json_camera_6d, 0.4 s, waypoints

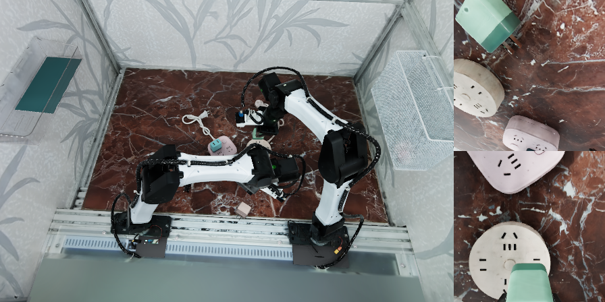R 116 -70 940, -29 41 86, -1 -90 43, 26. L 92 77 875, -1 2 100, -65 76 -2, 75. Camera 922, 1 -47 -88
{"right": {"position": [0.116, -0.070, 0.940], "rotation": [-0.958, -0.113, -0.263, -0.012, -0.903, 0.429], "gripper": 0.026}, "left": {"position": [0.092, 0.077, 0.875], "rotation": [0.762, 0.647, -0.011, -0.647, 0.762, -0.023], "gripper": 0.075}}

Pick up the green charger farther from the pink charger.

{"right": {"position": [0.123, -0.063, 0.955], "rotation": [-0.966, -0.104, -0.235, -0.016, -0.888, 0.459], "gripper": 0.000}, "left": {"position": [0.140, 0.082, 0.901], "rotation": [0.958, 0.046, -0.284, -0.142, 0.934, -0.327], "gripper": 0.076}}
